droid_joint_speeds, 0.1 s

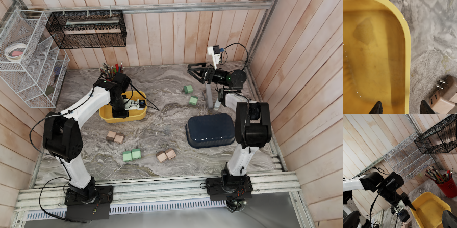R joints -2 102 60 79 -75 72, 401 -162 329, 27 95 17, 81 -13 -57, 92. L joints -24 104 85 -60 -4 63, 352 154 108, 19 -1 -98, -98 -5 -19, 42. Camera -188 -47 948, 52 -3 -85, -7 -100 -1

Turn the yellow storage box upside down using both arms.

[0.00, 0.01, 0.00, 0.04, 0.00, 0.06, 0.00, 0.02, -0.01, -0.03, 0.03, 0.00, 0.01, 0.55]
